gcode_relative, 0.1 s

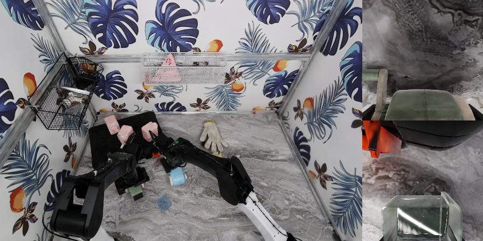R 386 96 15, 25 13 -96, 54 -84 3, 54. L 280 261 28, 7 4 -100, 48 -88 -1, 90. Camera -96 56 872, 67 -1 -74, -2 -100 0

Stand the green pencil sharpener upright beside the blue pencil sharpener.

T1 G91 G1 X0.0 Y0.0 Z0.0 A0.0 B0.0 C0.0 S12.5
T2 G91 G1 X0.0 Y0.0 Z0.0 A0.0 B0.0 C0.0 S86.0
